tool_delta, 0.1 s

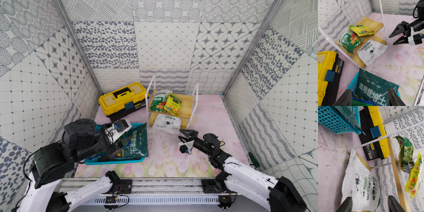R 143 700 360, -76 21 62, 9 -90 42, 45. L -123 473 249, 61 49 62, 55 30 -78, 49. Camera 878, 1 77 63, 100 -2 0

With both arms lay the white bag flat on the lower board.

done
